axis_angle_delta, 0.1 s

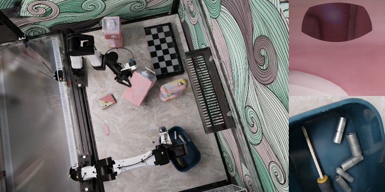R 493 -211 141, 31 25 -92, 93 14 35, 33. L 318 159 110, 59 -79 -14, -43 -46 77, 46. Camera 343 -236 1417, 3 23 -97, 99 -13 0

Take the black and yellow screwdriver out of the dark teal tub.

right position: 1.1 -3.0 -0.1; rotation: -0.52 0.08 0.85 8.2; gripper: 3.4
left position: -0.2 -0.3 -0.2; rotation: 0.15 0.57 -0.81 0.7; gripper: 0.1
